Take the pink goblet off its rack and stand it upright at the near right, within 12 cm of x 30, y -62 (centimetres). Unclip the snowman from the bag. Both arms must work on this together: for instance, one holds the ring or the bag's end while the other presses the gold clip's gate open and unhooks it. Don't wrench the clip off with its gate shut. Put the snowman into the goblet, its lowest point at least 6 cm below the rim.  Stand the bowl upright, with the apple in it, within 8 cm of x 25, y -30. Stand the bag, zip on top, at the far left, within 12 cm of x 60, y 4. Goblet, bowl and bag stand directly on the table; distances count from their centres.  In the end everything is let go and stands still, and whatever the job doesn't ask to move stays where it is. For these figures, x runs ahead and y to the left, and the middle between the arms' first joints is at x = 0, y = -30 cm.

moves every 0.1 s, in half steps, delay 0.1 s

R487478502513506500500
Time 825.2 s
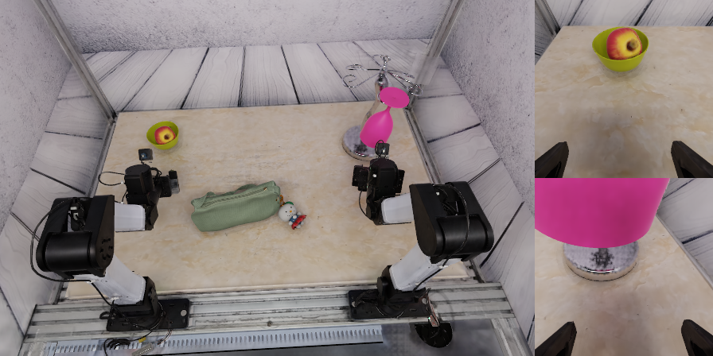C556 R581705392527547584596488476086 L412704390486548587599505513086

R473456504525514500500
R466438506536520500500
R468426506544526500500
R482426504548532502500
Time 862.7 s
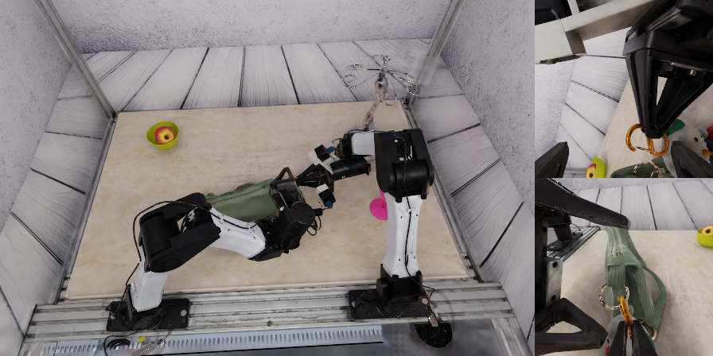C556 R517696375403515480480504598003 L515688371511515598536592482085

R519496513510502491498 L464508500499488515500
R519498513512502489498 L461508502499486515500
R520500511512502489498 L461508502499486515500
R520500511512502489498 L463504502500486513500
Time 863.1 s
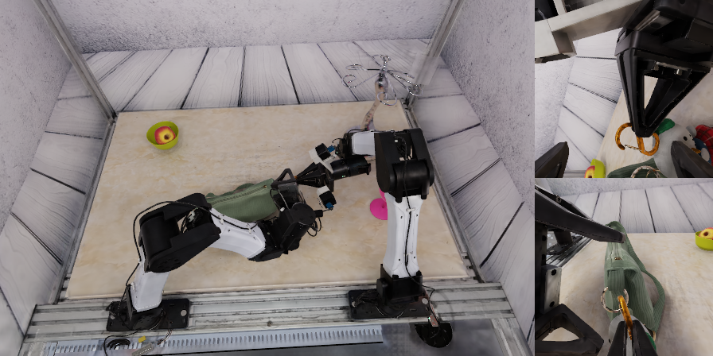C556 R517695375403514480481504598003 L515690371511516598534592481085

R516502510510500489498 L470498502501488509500
R515510507508500490498 L478492503503490505500
R511514504503500491498 L486488504502494501500
R508512503502500494498 L492492504
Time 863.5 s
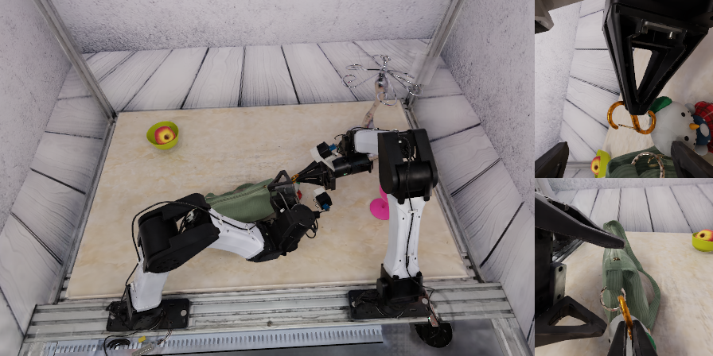C556 R518694376403517481481501598003 L511690371506517598530594482085

R502506501 L497496503
hold
hold
hold
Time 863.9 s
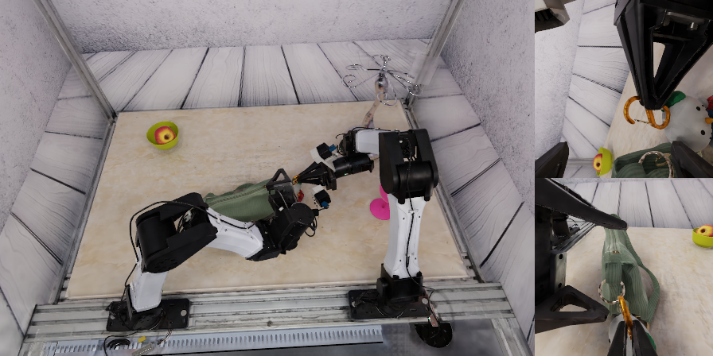C556 R519695376404519481481500598003 L510689371505516599531594483085

hold
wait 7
R505464497501506498498 L488460517497498497500
R512430496501512498498 L472418533494496492500
R523402493501520496498 L450398561487492487500
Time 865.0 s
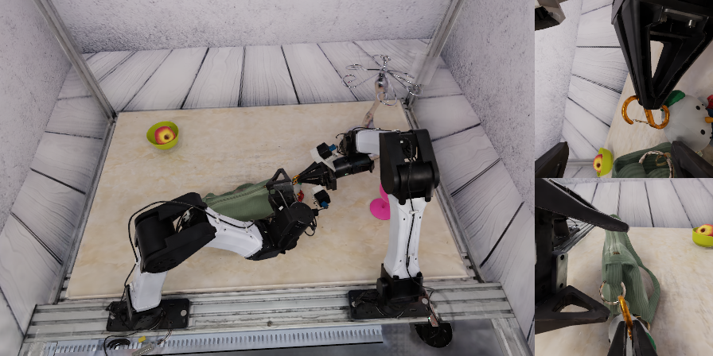C556 R519694376404519482482501598003 L509688372505518598530594482085

R533394496501526496498 L441398579482490483500
R538420494497528495498 L443438580478490484500
R535444495493526496498 L450482572472492488500
R534460494491524495498 L458508562472494490500
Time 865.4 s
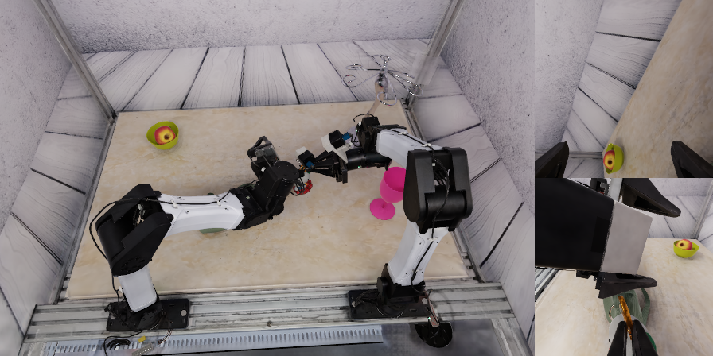C556 R524675373402520495494497600003 L498671385498522598541589480085

R525480502493518496498 L476512540477498492500
R530482498496522494498 L474500540481496487500
R538480494497526495498 L468492544482496483500
R546474488498530493498 L457478557484492478500
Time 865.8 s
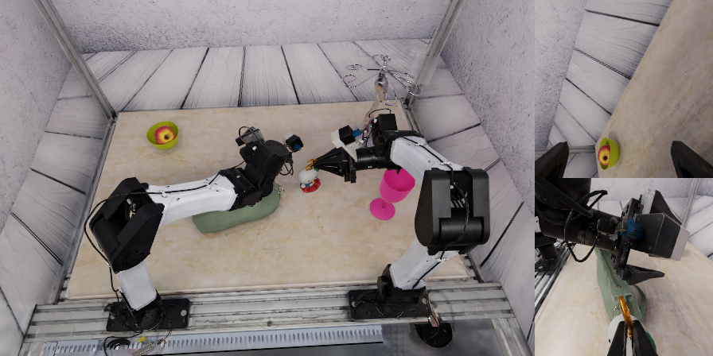C556 R528669370402521505505500600003 L491672393496533594544585472085

R534476499502524494498 L467478546488492479500
R536480506501524496498 L465480541488492479500
R542488508497528497498 L464486538486492478500
R552486507495534496498 L450484548482490477500
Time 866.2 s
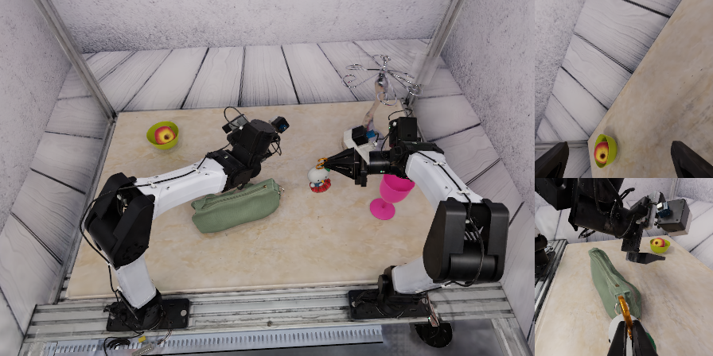C556 R534664367404522517518500598003 L483669401493540592553579469085

R539484509499526496498 L459484541487490481500
R538478517499526496498 L457492538486490480500
R545478524497528497498 L459504535482490479500
R556474528497532497498 L448506541479488476500
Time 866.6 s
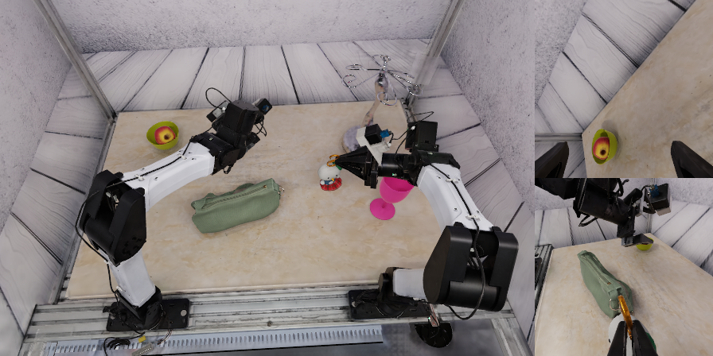C556 R542659367408522532533502594003 L473665408492547588563571468085

R545478524499526497498 L457508538483488482500
R545474524501526496498 L456524536481488481500
R549466525501528496498 L456536531477490480500
R561456527504532495498 L445534536476486477500
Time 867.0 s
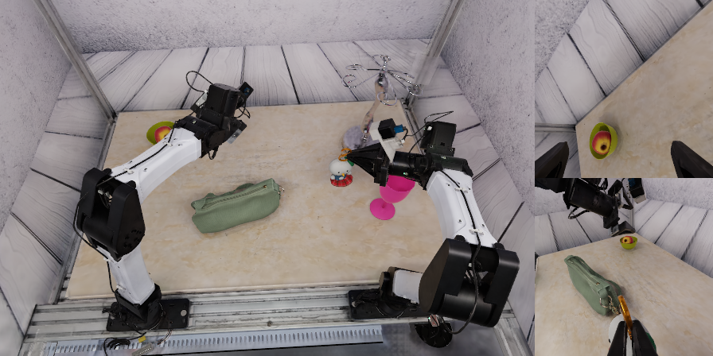C556 R548656368413523543545506589003 L463664414490553584572562469085

R569452528506534494498 L429532541477482473500
R573454529506534494498 L430532539478482471500
R571462526504532493498 L438540534481484470500
R573474521504530495498 L440548533481482470489
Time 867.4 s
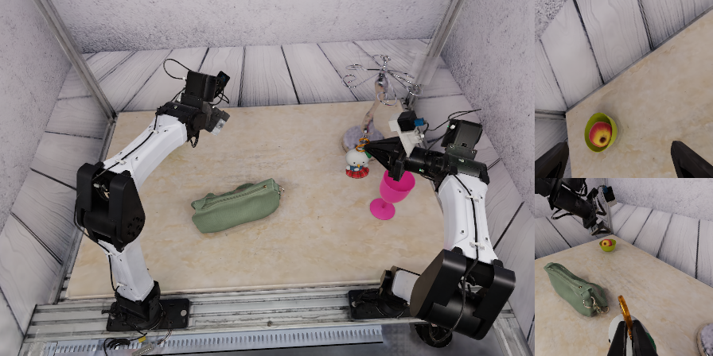C556 R557650370420523556558504581003 L450665420488560579581552472085

R577482516504530495498 L441550531483482469488
R578488512504530495498 L442548533485482470493
R577492505503526492498 L439548530486482468488
R575494496503524492498 L437548529488480466489
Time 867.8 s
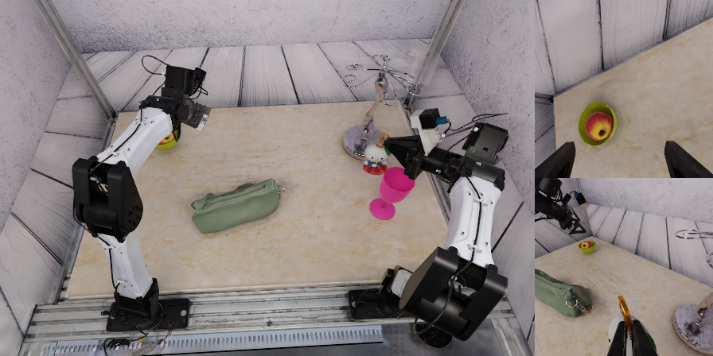C556 R569648371430523568571505571003 L437670424489567573590538478071

R575498492505522491498 L438550527488480468494
R572506486504518493498 L439554526488480468488
R567510483506516494498 L439556524488480468488
R563508481508512496498 L440556520488482466493
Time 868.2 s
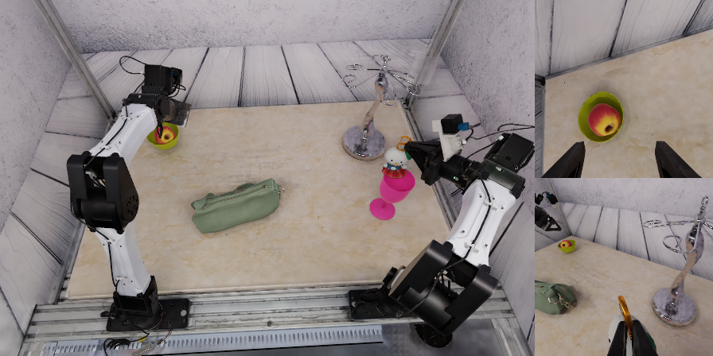C556 R581649368442525577580505559003 L424675427490572568596525488055

R540502488508506494498 L437558517488480466488
R520496496508498494498 L438560515488480466488
R505492504508496494498 L440562514489480469494
R504490506508496494498 L444566510488480468488
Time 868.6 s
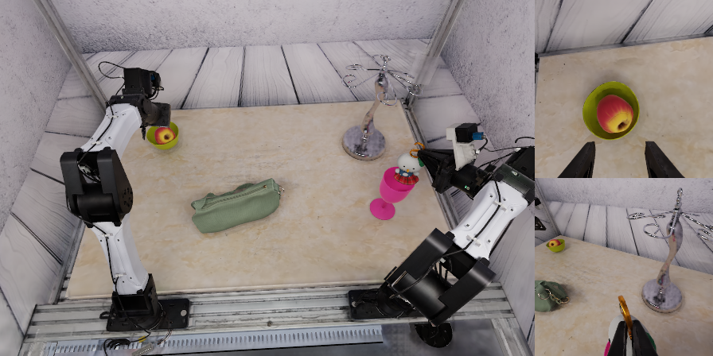C556 R587651365446525580584505554003 L410683428493577563600508500040

R506490508508496496498 L445568507488480468488
R506490508508496496498 L447566505489482469494
R506492508506496496498 L465554505491486476500
R504494506 L475548504493490478488
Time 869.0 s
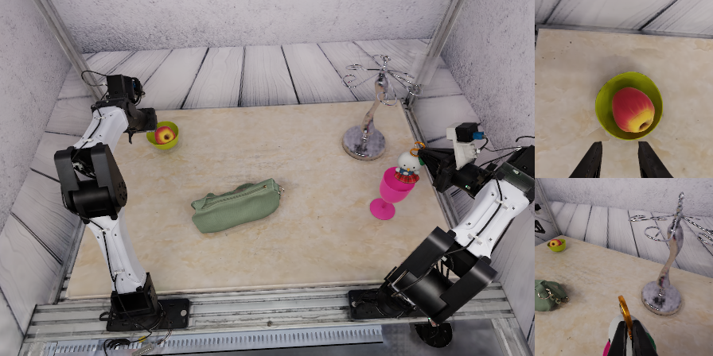C556 R587651366446524580583503555003 L401690427496580559599497510029

R501496503 L484546505492492480488
L484546505493492483494
L480544504492492485500
L484542503492492487500
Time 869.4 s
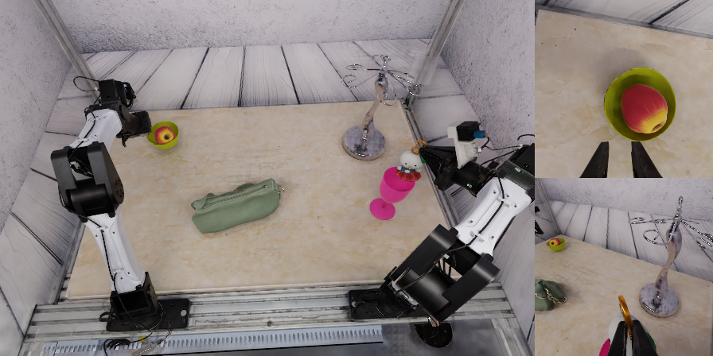C556 R588650366445524580583501556003 L396694427500582557598490515017

L488538504494494487500
L492536506493494489500
L492534506495496490500
L490532505495494490500
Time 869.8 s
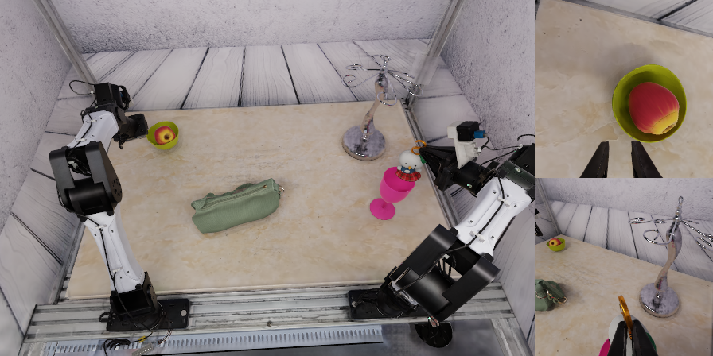C556 R588650366445524580583501556003 L394697426501583556597486518017

L490532505495496490500
L494530506494496492500
L497528508494498494500
L502524507496498494500
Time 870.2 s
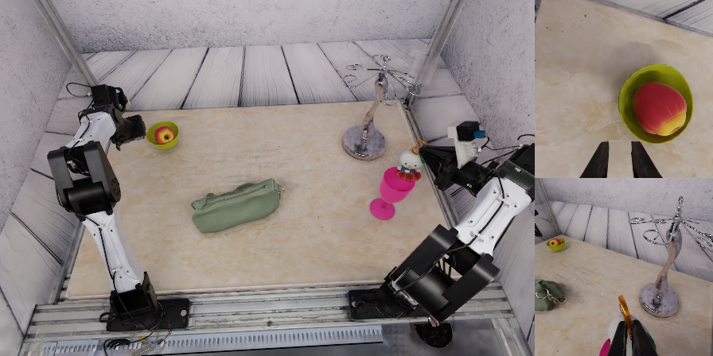C556 R588650366445524580583501556003 L392699426502583555597484520017

L503522505496500494500
L503522505495500496500
L503522505
L503520505
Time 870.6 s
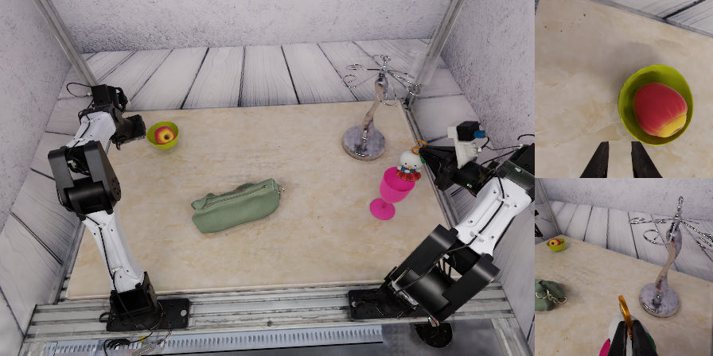C556 R588650366445524580583501556003 L392699426503583555596483520017

L502514501
L502506501
hold
hold
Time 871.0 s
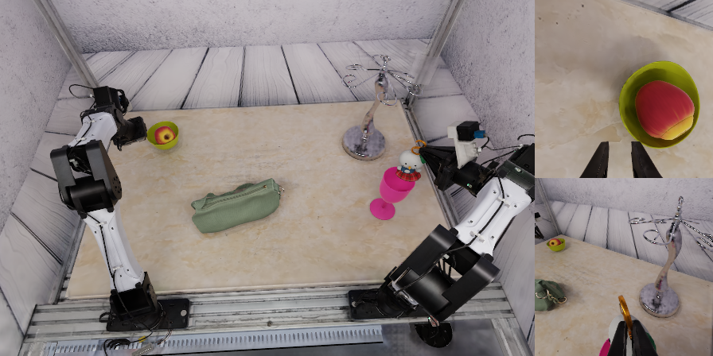C556 R588650366445524580583501556003 L392702426504585553596483521017

hold
hold
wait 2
R494510498 L499522521
R489520496500498500498 L497544541
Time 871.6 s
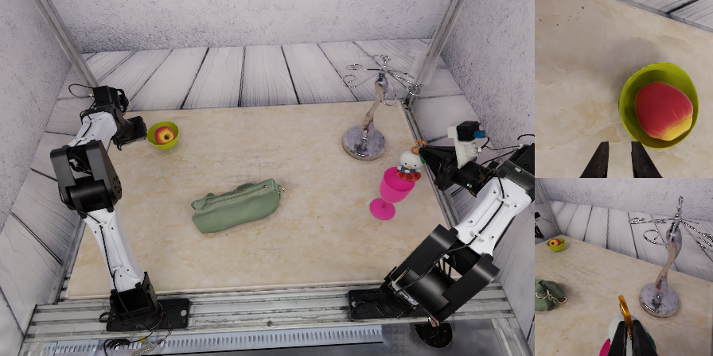C556 R588650366445524580583501556003 L392702427504584554596483521017

R485526495 L497552547
R485538495 L501558540
R489546496 L502546537
R494552498 L504528533506500502500
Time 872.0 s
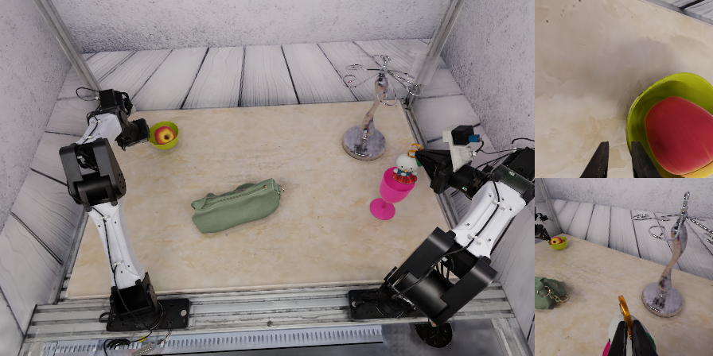C556 R586653365445524580582501557003 L390710433504585552596482522017

R498554499 L507526528
R502564501 L511528512
R502576501 L513526505
R502586501 L513526498
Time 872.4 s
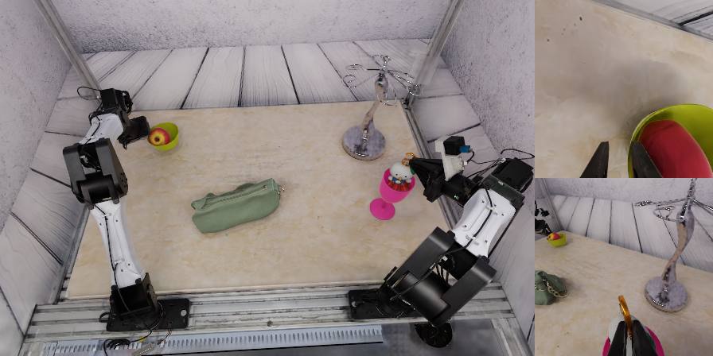C556 R585662365444524579582502557003 L389711437503583556596482522017

R503588503 L514526496
R505574504 L514526496
R507558504506500496498 L514526496
R507534504506500496498 L513526494494502500500
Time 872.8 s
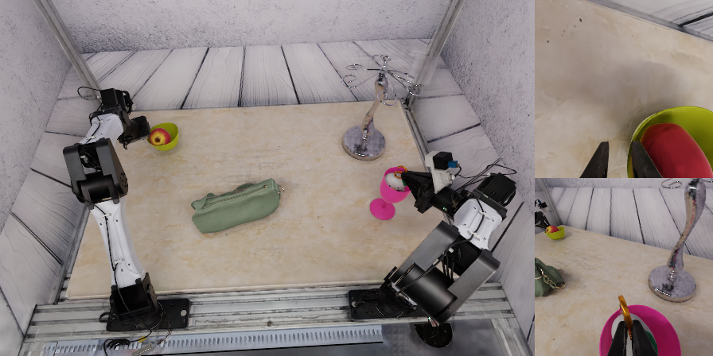C556 R585674365444524579582504557003 L389711437503583556596482522017

R506520502 L511524491494502500500
R503514499503500497528 L508522490492500497483
R501512496503500499528 L499508491496498499483
R499514496500500500519 L492496493500498500494
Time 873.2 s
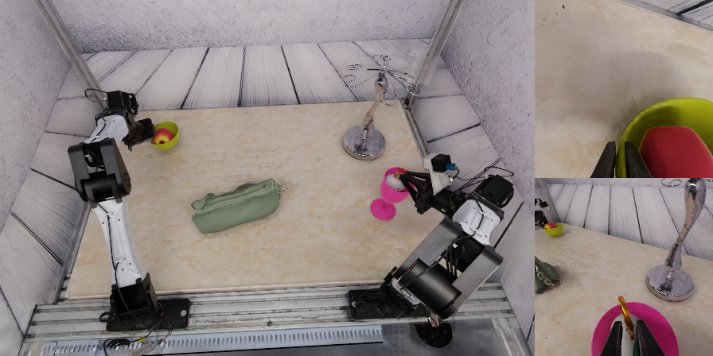C556 R585676366444524579582501557020 L393714438505584554596482520006

R499514496 L491500490
R497512497 L491500490
R499508497 L491500490
L491500490
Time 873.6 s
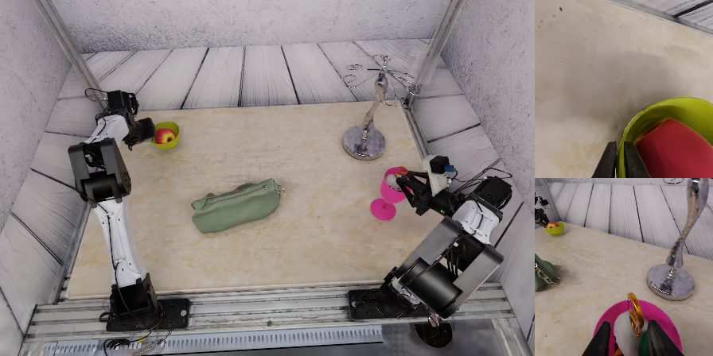C556 R585677365444524579582501558030 L393714438505583555596481520005

L491500490
R507494492 L491476489
R512488483 L491452489
R513468467 L492440474
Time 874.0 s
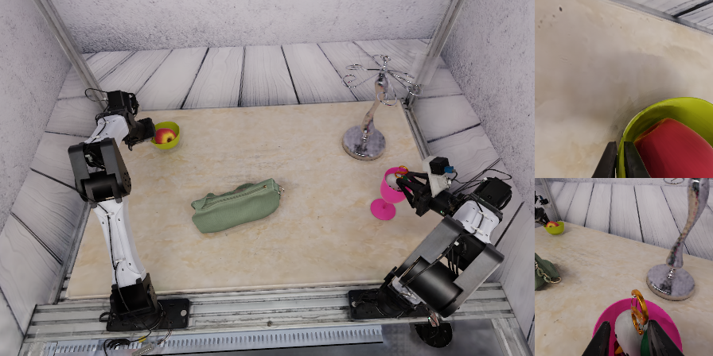C556 R586678364444524579582501557030 L393714438505584555596481520005

R511448455 L493428459
R487432477502492501506 L493428445501502503496
R463428502498484506506 L493430441505504504496
R447426524496480507500 L491430446511506504496
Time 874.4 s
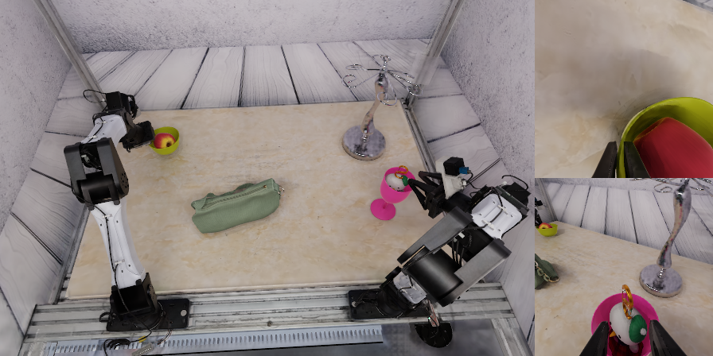C556 R589671361445524580582498557034 L394713430506587548596482522005

R439426536499476504506 L490430454517506506496
R436432539501474503506 L491430459520508505496
R435442541503472503500 L493430464521508505496
R431452540503470503506 L493428466524510504496
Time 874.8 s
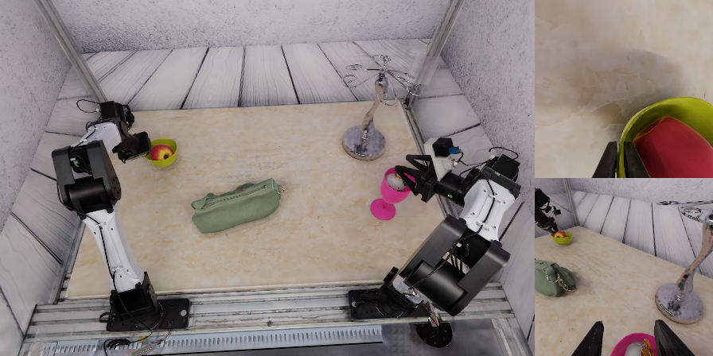C556 R579662367433523571572498569041 L394713417506589545596482522004

R428458539503470503506 L495428465524510504496
R432466534503470503500 L495428471526510505496
R426474524501470503506 L495428471526510505496
R423480516499470502506 L495430471526510505496
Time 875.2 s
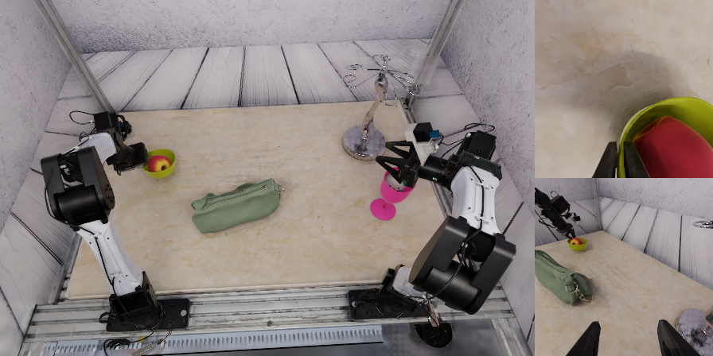C556 R567658372421521558558497581047 L395712406508590544597482519004

R423484510499470502500 L497432472526510505496
R421490503498470499506 L495434471524510504496
R420494498499470497506 L498436470524512504496
R418498493499468496500 L498438470524512504496
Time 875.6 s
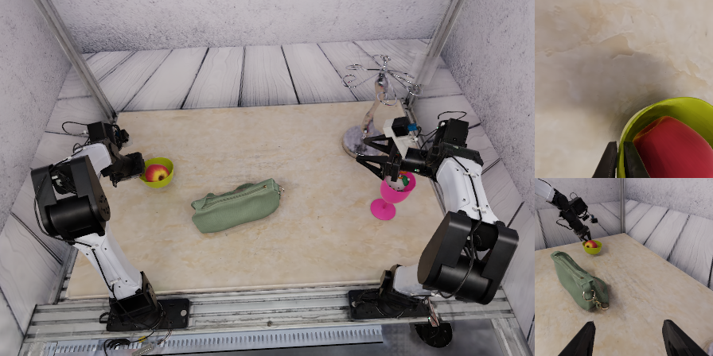C556 R552658372411521540541499591057 L395711394509589545597482517004

R418504487500468494506 L497440465524512504496
R418508485503470492506 L499442466524510504496
R420514479503470491500 L498444468522510503496
R422520480505470487506 L499446466522512503496
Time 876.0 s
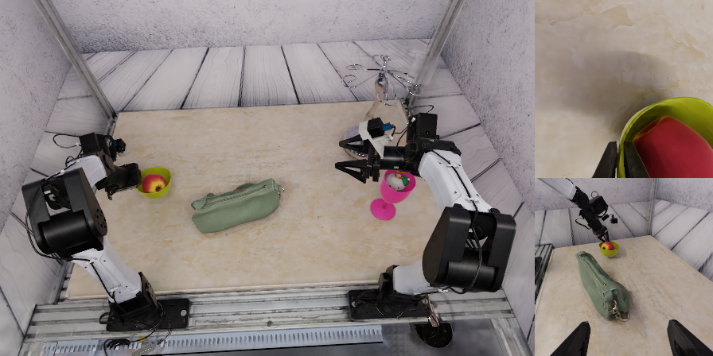C556 R539659369405521524524499597063 L396710385510589545597482514004

R426532481505470485506 L500448464522512503496
R430532483505472485500 L501452460520512503496
R435542493508472484506 L502454458520512503496
R437550504510472484506 L502454456518512502496
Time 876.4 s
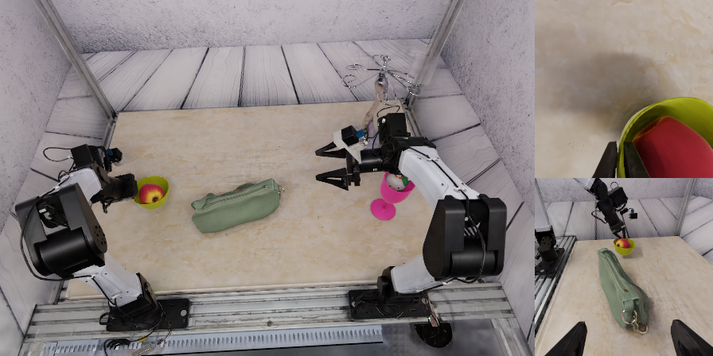C556 R527664364403524506506498600070 L396708376511588547598482511004

R443556512511472485500 L505458455516512501496
R452564522511474485506 L507460456516512501496
R460566531515476486506 L507462454515512501496
R468566533515478488500 L507466454515512501496
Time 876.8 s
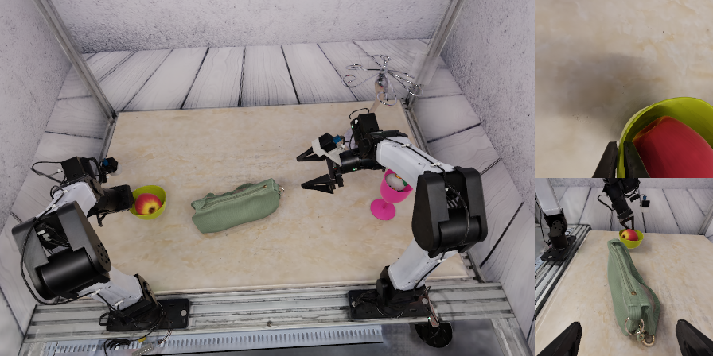C556 R517673367404528492490496599078 L396706366512587548598482509004

R478550522512482489500 L508466471515512501496
R484544516510486491506 L508468477515512501496
R487536513507488492506 L508468484515512501496
R487538513505488491500 L506470483515510501496
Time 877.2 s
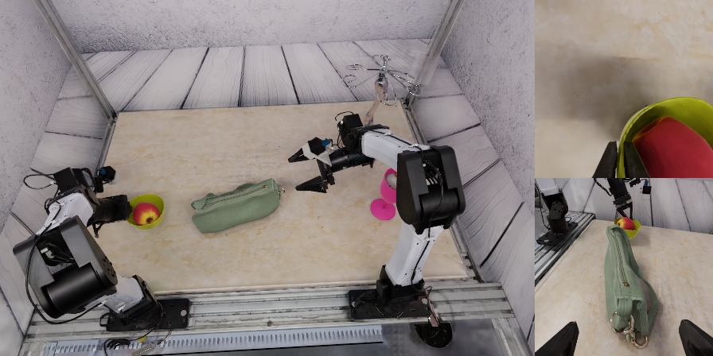C556 R514682371406531485482491598083 L396706359513587548598481507004

R489538509503490492500 L506468487514508503496
R492532506503490492500 L505470491514508503496
R493524502503492492500 L506470496512508502496
R492520504501492492500 L503472497513506500496
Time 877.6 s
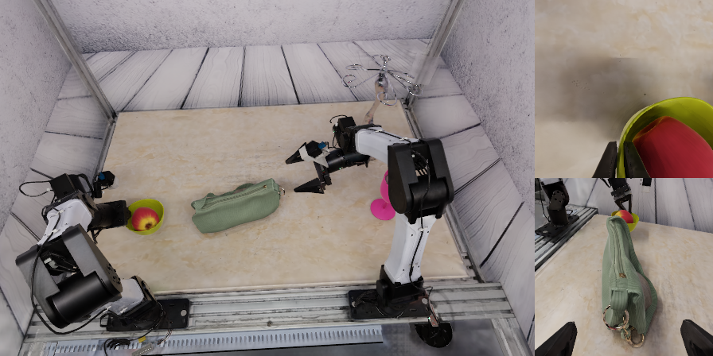C556 R513687373407532482478489597085 L397705355514587548598482505004

R493520502501494492500 L503472497513506500496
R493522502499494491500 L503472497515506501496
R493524502499494491500 L505472497515506501496
R494518500497494490500 L503472503515506501496
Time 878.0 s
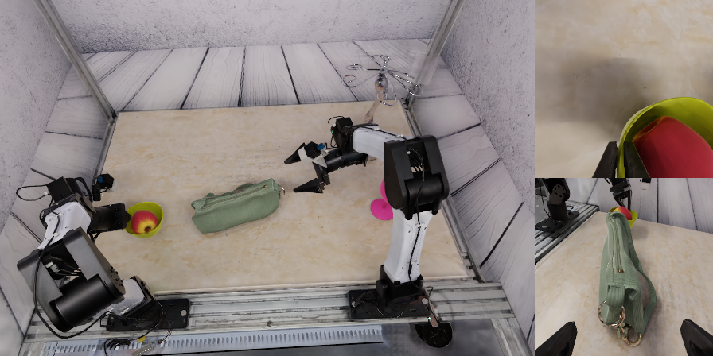C556 R513689375407532481476487596085 L397705352514587548598481505004

R494512498496496492500 L504472508515506501496
R496508494496496492500 L502472511515506501496
R496508494496496492500 L502472511514506503496
R496508494496498492500 L502472511512504502496
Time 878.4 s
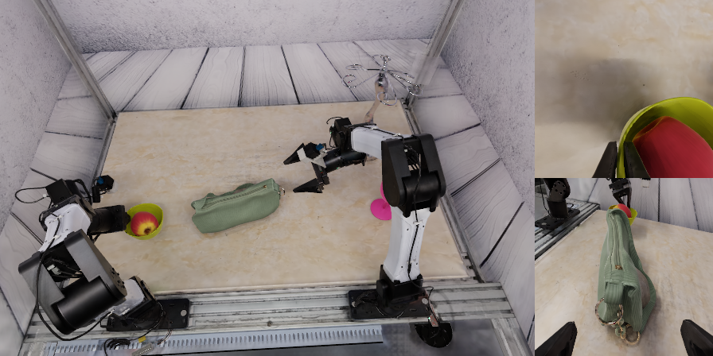C556 R512690375407532480475487596085 L397705351515587548598481504004

R496506494496498492500 L502472513512504502496
R496506494496498492500 L501474511512504502496
R499504497496498494500 L499482510508502501496
L497488508506502500496
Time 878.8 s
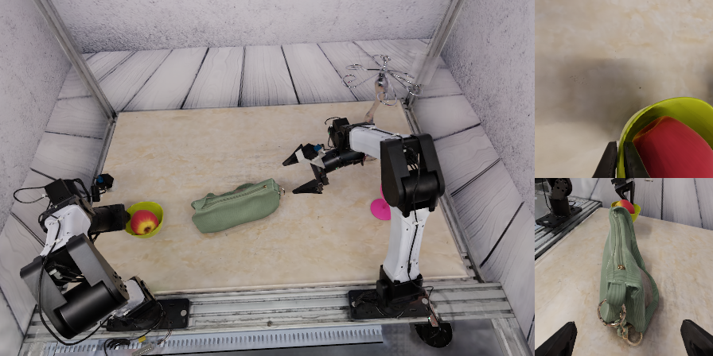C556 R512691374409534479473488596085 L398703352515585551598481502004

L497492508
L496492505
L494494504
L494496504
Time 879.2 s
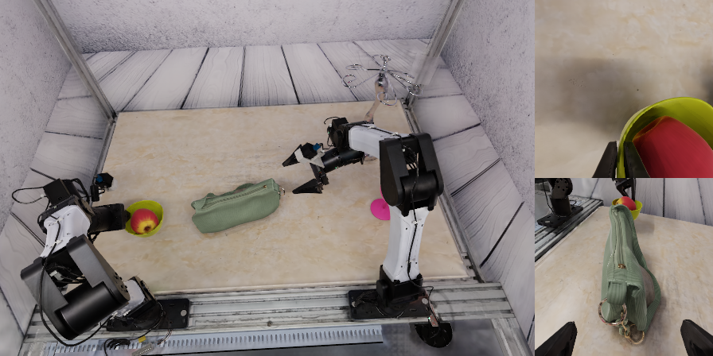C556 R512691374409535478473490596085 L398702353516584552598481500004

L497498503
hold
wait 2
R475514494500500506500
R449528487498498512500
